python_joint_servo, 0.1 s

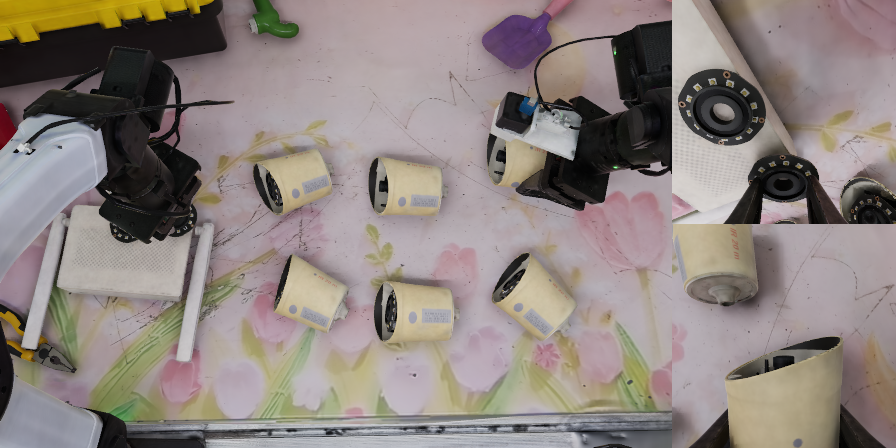R joints 7 104 61 -30 -31 -64, 352 -160 50, 16 55 -82, 97 -24 3, 63. L joints -10 94 59 -51 0 -69, 285 256 57, 3 -3 -100, 87 -50 4, 33. Camera -5 2 861, 33 8 -94, 3 -100 -7
right.servo_j([0.130, 1.822, 1.069, -0.530, -0.544, -1.118])
right.gripper.move(0.063)
left.servo_j([-0.173, 1.648, 1.031, -0.896, 0.006, -1.204])
left.gripper.move(0.033)

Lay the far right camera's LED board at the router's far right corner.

right.servo_j([0.124, 1.844, 1.039, -0.539, -0.536, -1.137])
right.gripper.move(0.022)
left.servo_j([-0.170, 1.652, 1.018, -0.924, -0.012, -1.201])
left.gripper.move(0.000)
